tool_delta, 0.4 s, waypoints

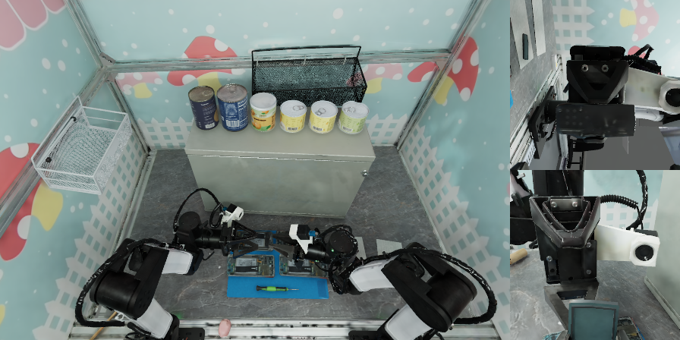R 38 740 326, -97 0 26, 26 0 97, 26. L -25 738 326, 100 0 -8, 0 -100 0, 77. Camera 908, -2 78 62, 100 3 0

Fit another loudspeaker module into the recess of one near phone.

R501500500500500500496 L499498530499499499501
